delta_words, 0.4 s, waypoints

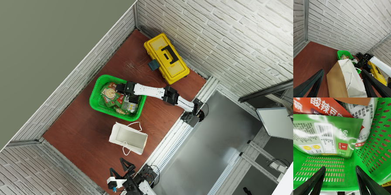R -70 1357 248, 12 99 -2, 22 -1 97, 68. L -156 1051 -174, -60 21 77, 63 -47 62, 88. Camera 1443, 0 98 17, 100 0 0

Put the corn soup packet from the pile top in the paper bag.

R right 5 down 16 near 3 tipnear 2 ccw 1 tipright 3 close 1 L right 0
